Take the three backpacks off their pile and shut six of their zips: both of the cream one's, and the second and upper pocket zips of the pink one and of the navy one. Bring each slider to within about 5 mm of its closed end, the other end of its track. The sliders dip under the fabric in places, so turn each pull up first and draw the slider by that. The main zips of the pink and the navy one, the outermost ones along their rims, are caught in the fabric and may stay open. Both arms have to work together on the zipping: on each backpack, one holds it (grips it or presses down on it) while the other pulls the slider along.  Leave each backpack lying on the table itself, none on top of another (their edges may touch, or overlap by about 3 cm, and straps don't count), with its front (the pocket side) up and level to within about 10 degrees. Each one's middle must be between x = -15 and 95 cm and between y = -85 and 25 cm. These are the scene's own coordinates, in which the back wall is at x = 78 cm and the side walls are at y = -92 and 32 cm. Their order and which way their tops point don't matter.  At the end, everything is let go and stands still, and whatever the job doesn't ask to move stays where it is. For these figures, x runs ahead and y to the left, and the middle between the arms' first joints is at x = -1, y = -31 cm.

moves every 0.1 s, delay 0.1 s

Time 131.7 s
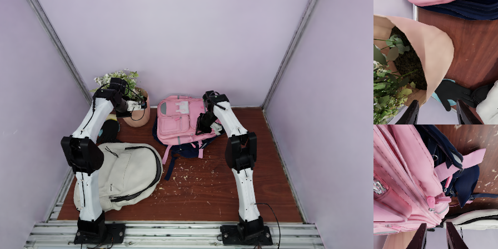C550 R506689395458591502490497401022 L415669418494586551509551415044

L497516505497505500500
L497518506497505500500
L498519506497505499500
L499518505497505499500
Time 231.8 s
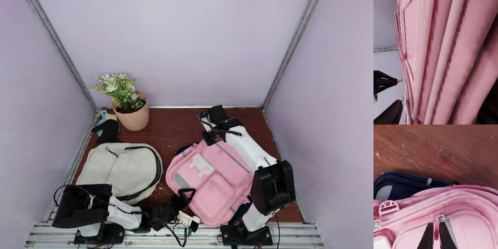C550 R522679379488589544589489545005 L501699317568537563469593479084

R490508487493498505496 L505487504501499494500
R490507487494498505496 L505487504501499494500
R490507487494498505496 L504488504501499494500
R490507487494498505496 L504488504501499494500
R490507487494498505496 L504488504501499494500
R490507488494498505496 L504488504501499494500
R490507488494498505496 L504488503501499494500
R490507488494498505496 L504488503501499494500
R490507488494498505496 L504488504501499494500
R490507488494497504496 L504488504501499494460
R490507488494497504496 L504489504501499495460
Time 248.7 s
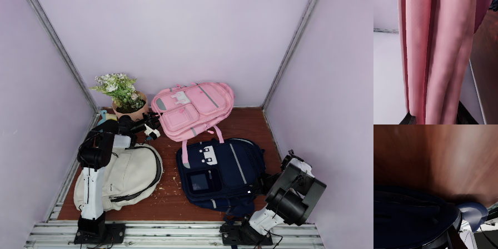C550 R571709323451587497500496400021 L464671411592490537510599503038

R507510503501498496500
R507509503501498496500
R507509502501498496500
R506509503501499496500
R506509503501499496500
R506509503501499496500
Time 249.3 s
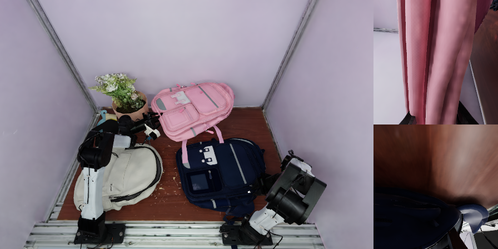C550 R571709323451587497501497400021 L464672411592490538510599503038

R506509503501499496500
R506509503501499496500
R506509503501499496500
R507509503501499496500
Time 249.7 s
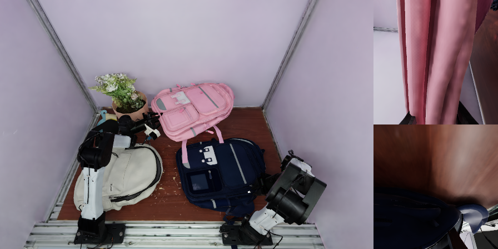C550 R571709323451587497501496400021 L464672411592490538510599502038

R503501501501499498500
R499493500500500500500
R503491504
R506490508
R507491508
R505495506
R502497502
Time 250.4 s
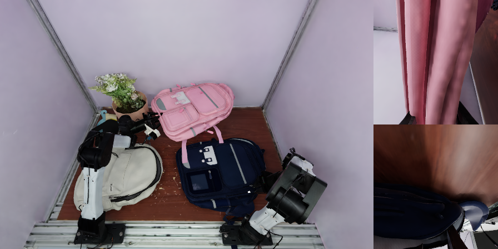C550 R572708325451587497501497400021 L464672411592490538510599502038

R501501501
R502504501500499498500
R502507501
R503508501
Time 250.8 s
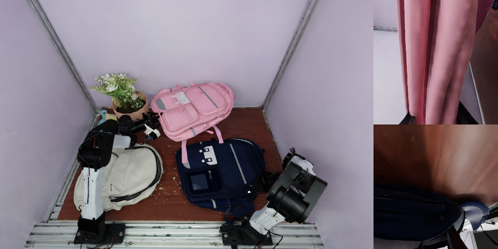C550 R572708325451587497501497400021 L464672411592490538510599502038

R504510501500499497500
R504512501500499496500
R504513501500499496500
R505512501500499496500
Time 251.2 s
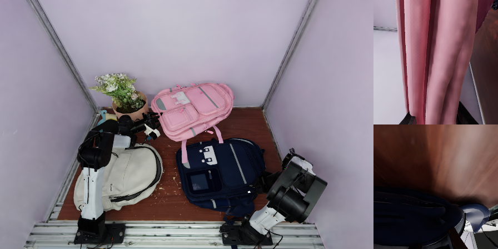C550 R572709325451587497501497400021 L464672411592490538510599502038

R505511501501499496500
R505511501501499497500
R505511501501499497500
R504511501500499496500
R504511501500499496500
R504511501500499496500
R505511501501499497500
R505511501501499497500
R504511501501499497500
R504511501500499496500
R504511501500499496500
R505511501500499496500
R505511501501499496500
R505511501501499497500
R504511501501499497500
R504511501501499496500
R504511501500499496500
R505511501500499496500
R505511501500499496500
R505511501501499496480
R505511501501499496480
R505512502501499496489
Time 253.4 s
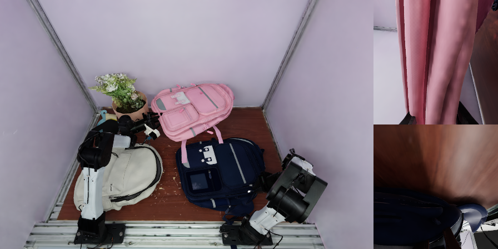C550 R572709325451587497500497400010 L464672411592490539510599502038

R506512503501499496493
R506512503501499496493
R506511503501499496493
R506511503501499496493
R506511503501499496493
R506511503501499496493
R506511503501499496493
R506512503501499496493
R506512503501499496493
R506511503501499496493
R506511503501499496493
R502503501501499490493
R499494500500500484493
R501493499500500477493
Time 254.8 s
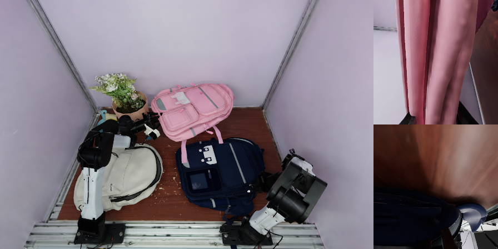C550 R572709325453588497500497400008 L464672411592490539510599502038

R504493498500500473493
R507494496499501473494
R509495495499502472494
R512496494499502471494
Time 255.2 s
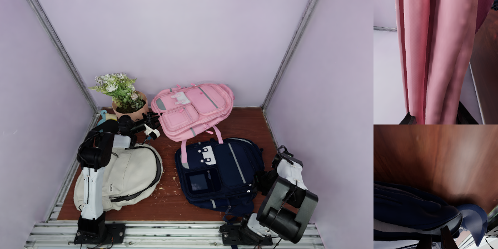C550 R571707324475597498501498400007 L464672411592490539510599502038

R514496494499502470494
R517496493499503469494
R519496492499503469494
R521496491500504468494
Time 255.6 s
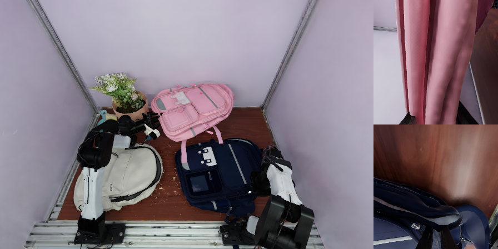C550 R572706323500600499502499400007 L464672411592490538510599502038

R522495489499504467494
R524494489500505466494 L498505495500503501490
R525494489500505465494 L495511491500506502490
R527495487500505464494 L495519491500506503490
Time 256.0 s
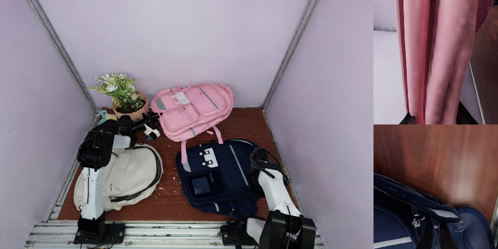C550 R573706322524597500503499400007 L464672411592490538510599502038

R527495487500506463494 L496526493499505503490
R527495485500506463494 L499532496498503504490
R526495484499507463494 L500540498496502505490
R525494485500506470494 L500547499495501506490
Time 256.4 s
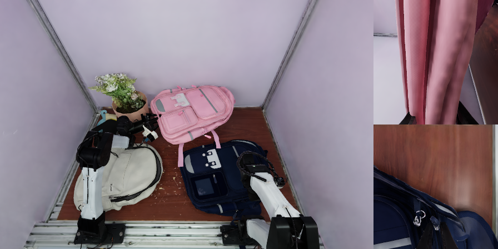C550 R577705321551586502503501400007 L462673409594490534508600505038

R524495486500506477494 L500553501493501506490
R521496485500504485494 L500556501491500507490
R517497486499503490494 L499556502490500507490
R513497490499502494494 L499553501490500507490
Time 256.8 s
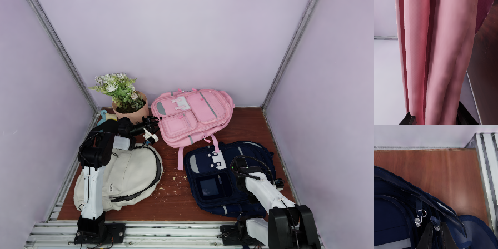C550 R582705318566575500500500400007 L463679408594494534504600507038

R509497493499501495494 L499550501490501507490
R507498495499500495494 L499547500490501506490
R506498496499500495494 L499542499490501505490
R506498496499500495494 L499539499491501505490
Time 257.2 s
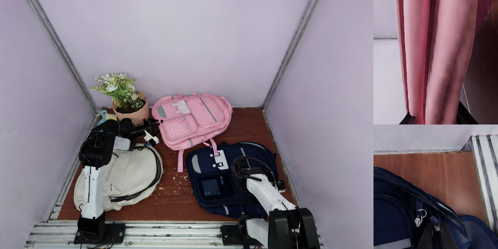C550 R583705317567574499498500400007 L463685409594499534500600505038

R506498496499500496494 L499538498491501504490
R506497496499500496494 L499539498491501505490
R506497496499500496494 L499539497491501505490
R505497496499500496494 L500540496491502504490
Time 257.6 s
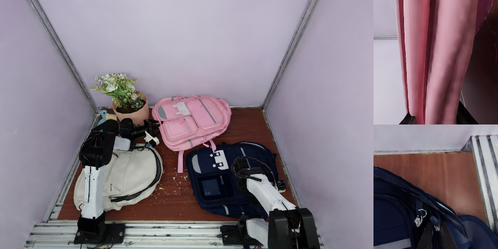C550 R583705317567574499498500400007 L463687409594501535497600504038

R505498496499500496494 L500537496491502503490
R505497496499500496494 L500534495491503503490
R505497496499500496494 L500532495492503502490
R505497496499500496494 L501529494492503502490
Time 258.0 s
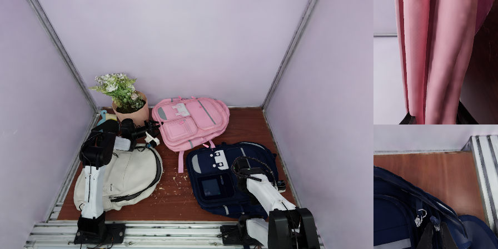C550 R583705317567574499498500400007 L462690410593504537495600503038

R505497496499500496494 L500528494493503501490
R505497496499500496494 L500528494493503501490
R505498496499500496494 L501528494493504501490
R505498496499500496494 L501527494493504501490
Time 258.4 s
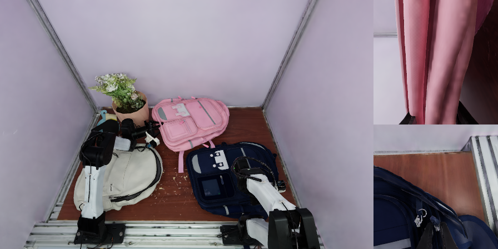C550 R584705317567574499498500400007 L462690410593504537495600502038

R504498497499500497494 L501528493493504501490
R503498498 L501527493493504501490
R503498498 L501527493493504501490
R503498498 L501526493493504501490
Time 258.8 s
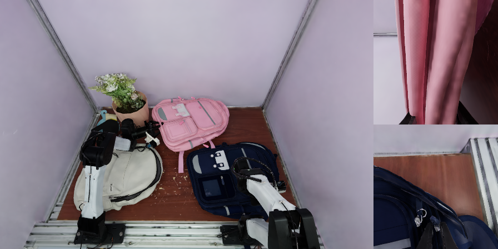C550 R584705317569573499498500400007 L462690410593504537495600502038

R502498498 L501526494493504501490
R502498498 L501526494493504501490
R502498498 L501526493493504501490
R502498498 L501526493493504501490
R502498498 L501526493493504501490
R502498498 L501526494493504501490
R502498499 L501526493493504501490
R502498499 L501524494493504501490
R502498499 L501521494493504501490
R502498499 L501521494493504501490
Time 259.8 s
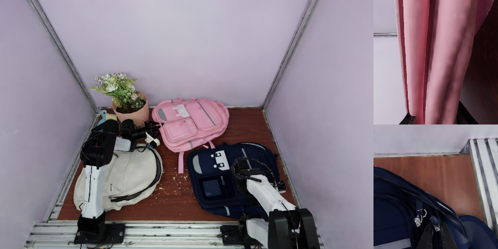C550 R584705317569573499498500400007 L462692410593504537494600502038

R502498499 L501521494493504501490
R501498499 L501521494493504501490
R501498499 L501521494493504501490
R501498499 L501520494493503501490
R501498499 L501518494492503501540
R501498499 L502518494492503501540
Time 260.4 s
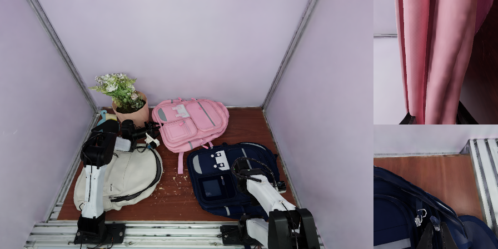C550 R584705316569572499498500400007 L462692410593504536494600503040

R501498499 L502517495492503501537
R501498500 L502518496492501501505
L501518497492501501500
L501518498492500501500
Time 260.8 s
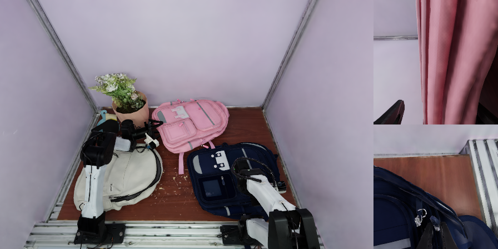C550 R584705316569572498498500400007 L462692409594504534494600504079

L501518498492500501500
L502518498492500501500
L501518498492500501500
L501518498492500501500
L501518498492500501500
L501518498492500501500
L488516493491497503500
L473511488491495504500
L463504481489492506500
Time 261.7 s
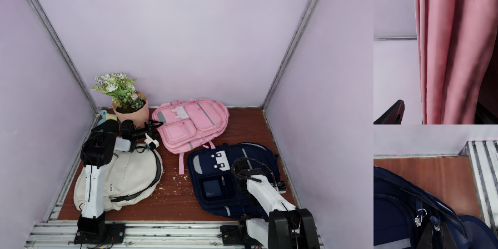C550 R585705316570572498498500400007 L461694408594505534494600502079

L459491479489490506500
L471474482485490506500
L483470485480489505500
L494473487473489504500
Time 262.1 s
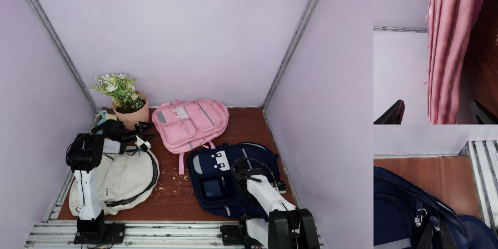C550 R585705316570572498498499400007 L449689404590512542489599494080

L501480486468488503500
L505486483464487503500
L508486481463487503500
L509484478463487503500
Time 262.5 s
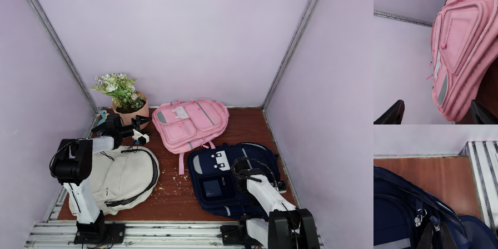C550 R585705316570572498498499400007 L449677401586523546489596474080

L509483475464486503500
L512490471464486503500
L515497468464486502500
L520504469464486502500
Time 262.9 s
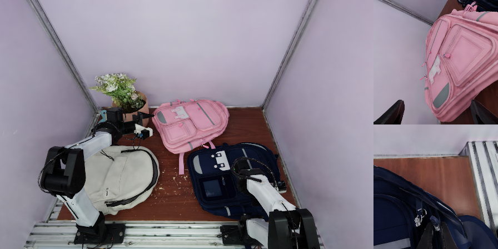C550 R585705316570572498498499400007 L454669396581536547491586449080

L523508470464486502500
L527510472466485502500
L530512473468485502500
L519510479475487502500
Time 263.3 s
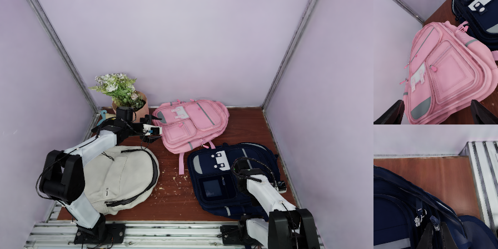C550 R585705316570572498498499400007 L465670389577549541496567426080

L518508480477486502500
L520509480477485502500
L517508483480487502500
L522508478480487502500
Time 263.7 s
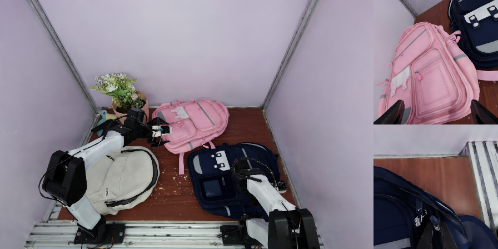C550 R585705316570572498498499400007 L474672384574557537503551414080

L522511477479486503500
L518513479481486504500
L521514476480486504500
L520516475479484505500
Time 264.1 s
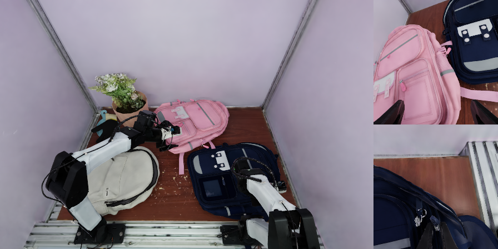C550 R585705316570572498498499400007 L484673377571561534511538408080

L517517477480485505500
L518517473481484505500
L517518472481483506500
L515517473482483506500
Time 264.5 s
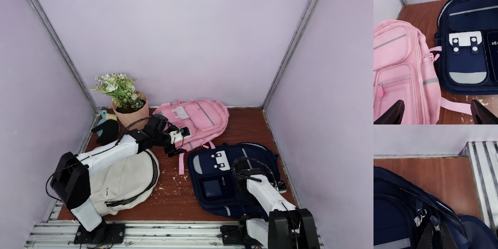C550 R585705316570572498498499400007 L492674369568567531520524405080

L516515471483482506500
L513516470484481507500
L512515470485481507500
L505514480488485507500
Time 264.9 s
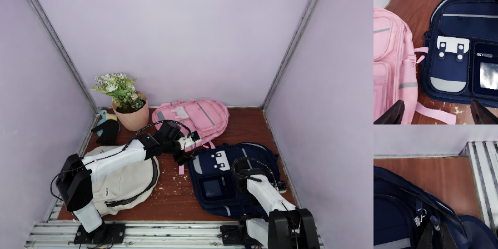C550 R585705316570572498498499400007 L501676359563572529531511405080

L500513484490486507500
L498512486492487506500
L498511485493488506500
L500510484494490506500
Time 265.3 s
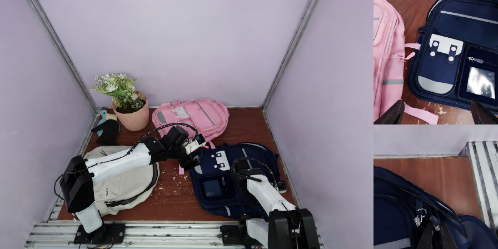C550 R585705316570572498498499400007 L505677354560575529540504408080

L499509486495491506500
L497509490496491506500
L496510492496492506500
L495510492496493506500
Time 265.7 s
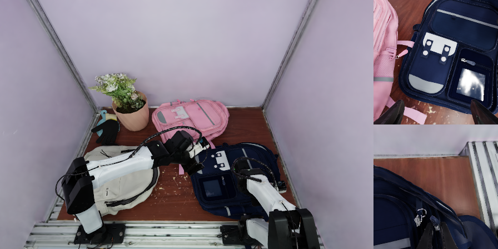C550 R585705316570572498498499400007 L507678349558576529545500411080

L496510492497493506500
L495509492497494506500
L495509494498495506500
L493508497498496506500
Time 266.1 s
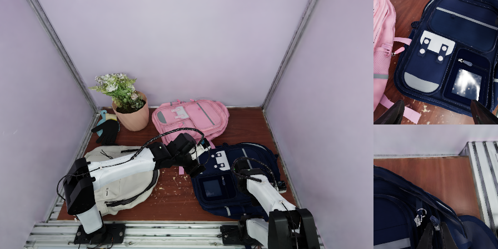C550 R585705316570572498498499400007 L509678347557577529548498412080

L492508499499496506500
L492508499499497506500
L492508499500497506500
L492508498500498506500
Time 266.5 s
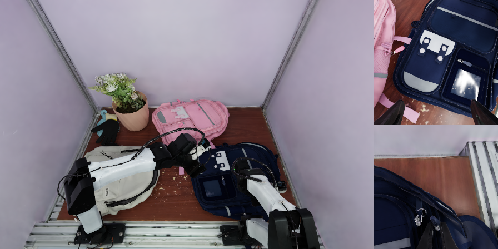C550 R585705316570572498498499400007 L509678347556577529549497413080

L492508498500498506500
L492508498499498506500
L492508498499498506500
L492508498500498506500
L492508498500498505500
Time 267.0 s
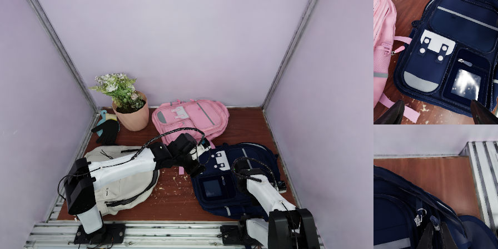C550 R585705316570572498498499400007 L509678347556578529549497413080

L492508498500498505500
L492509498499498505500
L492509498499498505500
L492509498499498505500
L492508498500498505500
L492509498500498505500
L492508498499498505500
L493508497499498505500
L493508497499499505500
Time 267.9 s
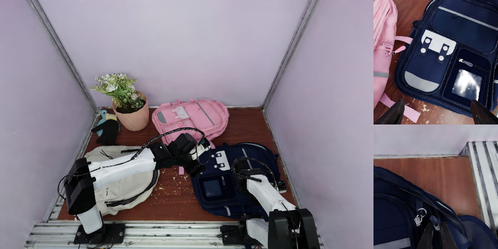C550 R585705316570572498498499400007 L508678347555578530550498413080

L493508497500499505500
L494508498500499505500
L494507498500499505500
L494507498500499505500
L494507498500499505500
L502520495500501504477
L509532492500504504477
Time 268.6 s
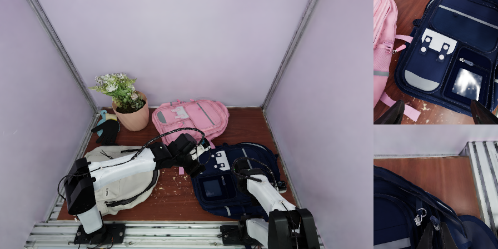C550 R585705316570572498498499400007 L508678347555578530550498414075

L512536491500505504487
R500499500 L513544489499506505500
L516544490500507504500
L514537491501506502500
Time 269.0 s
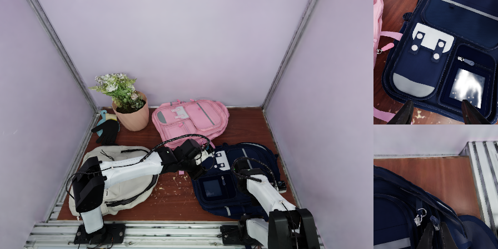C550 R585705316570572498498499400007 L513688345554579527547498412057

L516539489501507502500
L517540488501508502500
L516535490501508501500
L512537490500507502500
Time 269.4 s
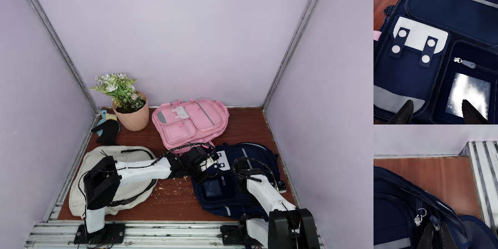C550 R585705316570572498498499400007 L519698343555579525542499409057

L509536491500506502500
L505535493501505502500
L501536493500504502500
L492534491499503505500
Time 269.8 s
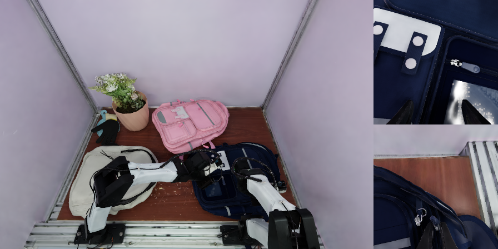C550 R585705316570572498498499400007 L523707342557579523538499408057

L488530490498502507500
L484532489497502509500
L481535488496502511500
L479537487495502512500
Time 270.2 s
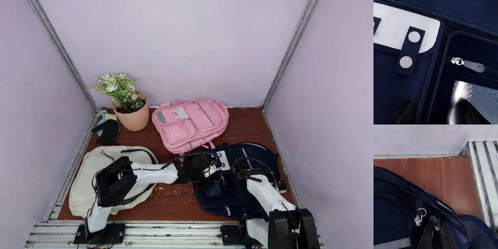C550 R585705316570572498498499400006 L523709342558578523538499407057

L477540486495502513500
L476542485494502514500
L474544484494502515500
L472546483493502516500
L471548483493502517500
L471548483493502516500
L471548483493502516500
L471548483493501516500
L471548483493501517500
L471548483492501517500
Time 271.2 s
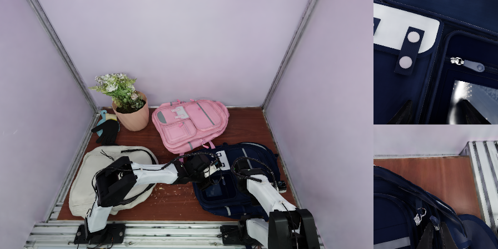C550 R585704316570572498498500400006 L523709342558578523537500407057

L471548483492501517500
L471548483492501517500
L471548483492501517500
R500499499500500500518 L471548483492501517500
R500499500500500500518 L471548483492501517500
R500497500500500500514 L471547483492501517500
R499499497 L471547483493501517500
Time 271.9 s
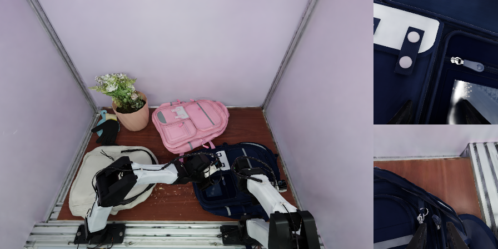C550 R585703317570572500498501400023 L523709342558578523537500407057

R501501495498500506500 L471547483493501517500
R504502495498500512500 L471547483492501517500
R504504496498499518500 L471547483492501517500
R501507499497497522500 L471547483492501517500
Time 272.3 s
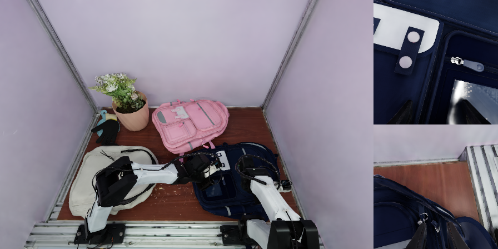C550 R587700316568574498494503400023 L523709342558578523537500407057

R497513503497494524500 L471547483492501517500
R496517506498493524500 L471547483493501517500
R494519508499492523500 L471547483493501517500
R492515513502492518500 L471547483492501517500
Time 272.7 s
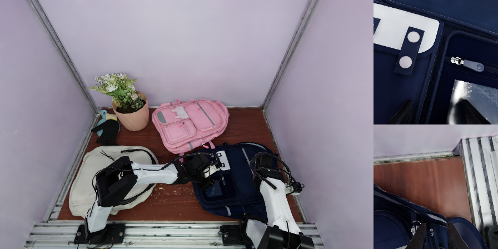C550 R590700313553584494491498400023 L523709342558578523537500407057

R491511517504491512500 L471547483492501517500
R491509516505493508500 L471547483492501517500
R493509514504495506500 L471547483493501517500
R494509510503497505500 L471547483493501517500
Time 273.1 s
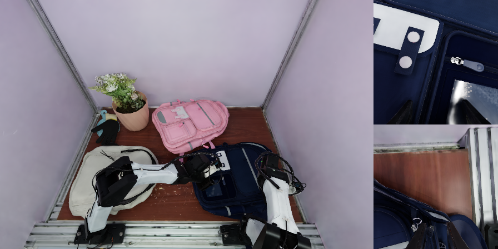C550 R589701314546589496496497400023 L523709342558578523537500407057

R494509507502498505500 L471547483492501517500
R494509507502498504500 L471547483492501517500
R494509507502498504500 L471547483492501517500
R495509507502498504500 L471547483492501517500
R495509506502498504500 L471547483493501517500
R495509506502498504500 L471547483493501517500
R495509507502498504500 L471547483492501517500
R495509507502498504500 L471547483492501517500
R495509507502498504500 L471547483492501517500
R495509507502498504500 L471547483493501517500
R495509507503498504500 L471547483492501517500
R495509506502498504500 L471547483492501517500
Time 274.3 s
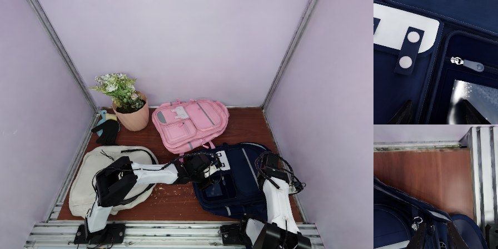C550 R589701315545589496497498400023 L523709342558578523537500407057

R496508503501499503500 L471547483492501517500
R496507501 L471547482492501517500
R496507501 L471547483492501517500
R497507501 L471547483493501517500
